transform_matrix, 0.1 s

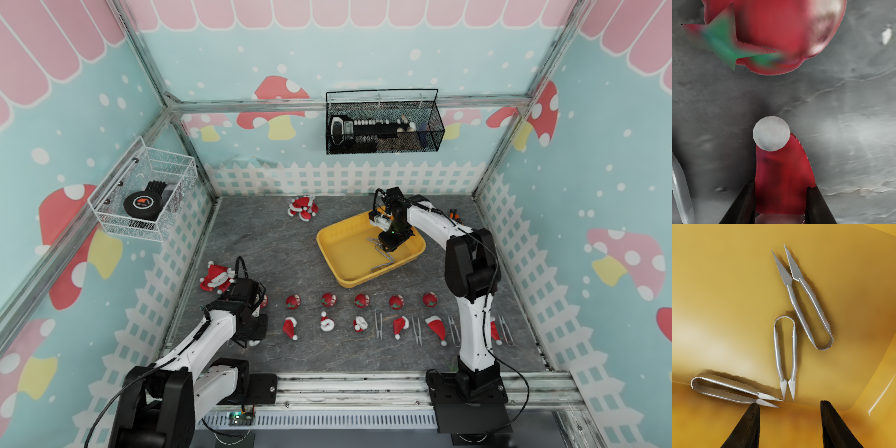R 429 -146 73, 13 8 -99, 64 -77 2, 39. L 153 290 15, 13 1 -99, 1 -100 0, 31. Camera -121 42 884, 63 0 -78, -1 -100 0
right matrix: 0.758 0.638 0.132 0.429 0.634 -0.769 0.078 -0.146 0.151 0.024 -0.988 0.073; gripper: 0.039
left matrix: 0.992 0.007 0.128 0.153 0.006 -1.000 0.005 0.290 0.128 -0.005 -0.992 0.015; gripper: 0.031

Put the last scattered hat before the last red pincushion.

right matrix: 0.753 0.648 0.113 0.432 0.643 -0.762 0.081 -0.144 0.139 0.012 -0.990 0.047; gripper: 0.040
left matrix: 0.992 0.006 0.126 0.153 0.006 -1.000 0.004 0.290 0.126 -0.003 -0.992 0.015; gripper: 0.026
